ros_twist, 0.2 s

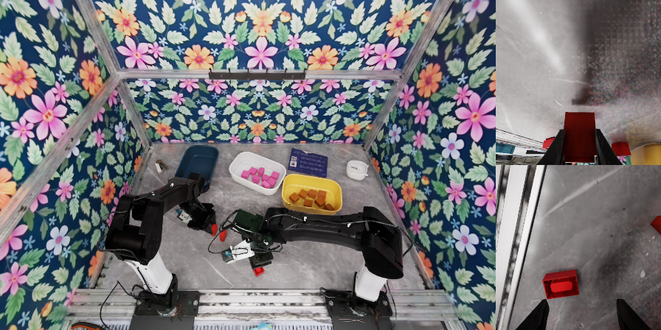R 129 35 84, 0 22 -98, 94 32 8, 66. L 246 188 46, -13 -38 -92, 94 -33 0, 31. Camera -152 50 875, 65 0 -76, 0 -100 0

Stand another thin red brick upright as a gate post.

right_twist: {linear: {x: 0.000, y: 0.000, z: 0.000}, angular: {x: -0.01, y: 0.01, z: 0.01}}
right_gripper: {position: 0.065}
left_twist: {linear: {x: 0.000, y: 0.000, z: 0.000}, angular: {x: 0.00, y: 0.00, z: 0.00}}
left_gripper: {position: 0.000}
